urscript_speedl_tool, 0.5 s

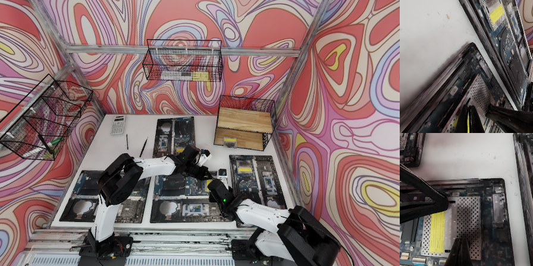R 86 818 328, -14 74 66, 99 16 3, 0. L 54 812 384, 75 66 -4, 54 -66 -52, 0. Camera 846, 0 77 64, 100 -1 0

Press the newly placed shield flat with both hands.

speedl(in_tool([0.000, -0.001, 0.000, -0.01, 0.00, 0.00]), a=5) # right
rq_move(255) # right
speedl(in_tool([-0.002, -0.007, 0.002, 0.01, 0.00, 0.00]), a=5) # left
rq_move(255) # left
